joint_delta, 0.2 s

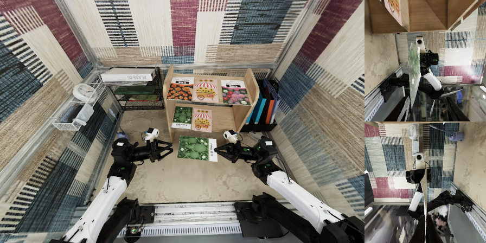R joints 12 56 25 33 -70 93, 212 -102 272, 14 99 1, -2 1 -100, 2. L joints -8 53 31 24 72 -88, 217 113 299, 17 -99 1, -4 0 100, 46. Camera -41 58 799, 63 -1 -78, -3 -100 -1

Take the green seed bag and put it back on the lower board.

R519445460505670513498 L449468531431325480501
